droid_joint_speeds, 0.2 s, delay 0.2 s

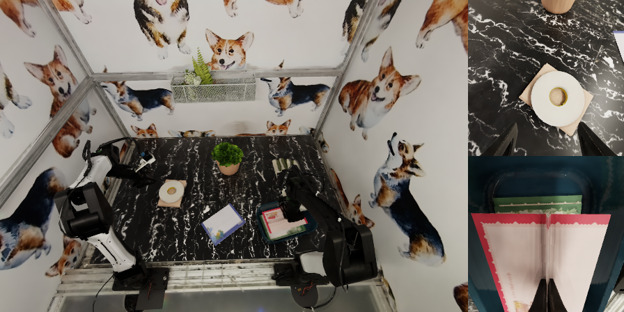R joints 8 75 51 -68 2 87, 195 -279 86, -3 -5 -100, -98 -21 4, 2. L joints 18 106 86 -65 42 74, 378 313 143, 26 -62 -74, -86 -50 10, 63. Camera -128 -49 884, 64 -1 -77, -3 -100 -1

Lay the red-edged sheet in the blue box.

[0.02, 0.12, -0.20, 0.26, 0.00, 0.02, 1.00, 0.00, 0.00, 0.00, 0.00, 0.00, 0.00, 0.31]
